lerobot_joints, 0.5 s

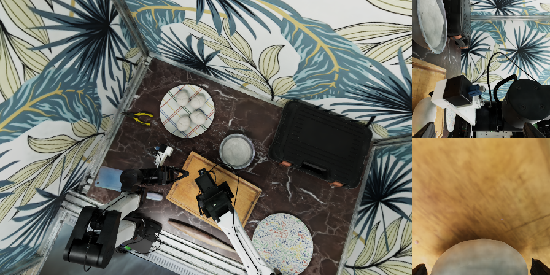R joints 56 131 111 -70 2 5, 248 65 49, 0 0 -100, 78 -63 0, 86. L joints 14 93 12 82 76 -91, 280 204 151, 47 -89 0, 1 0 100, 79. Camera 331 141 909, 14 6 -99, 42 -91 0
{"right_j1.pos": 56.0, "right_j2.pos": 130.8, "right_j3.pos": 110.9, "right_j4.pos": -69.9, "right_j5.pos": 1.5, "right_j6.pos": 4.5, "right_grip.pos": 94, "left_j1.pos": 13.9, "left_j2.pos": 93.5, "left_j3.pos": 12.0, "left_j4.pos": 82.2, "left_j5.pos": 75.8, "left_j6.pos": -90.8, "left_grip.pos": 87}

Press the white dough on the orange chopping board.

{"right_j1.pos": 56.0, "right_j2.pos": 130.0, "right_j3.pos": 118.3, "right_j4.pos": -78.1, "right_j5.pos": 1.6, "right_j6.pos": 4.6, "right_grip.pos": 95, "left_j1.pos": 13.9, "left_j2.pos": 93.5, "left_j3.pos": 12.0, "left_j4.pos": 82.2, "left_j5.pos": 75.8, "left_j6.pos": -90.8, "left_grip.pos": 87}
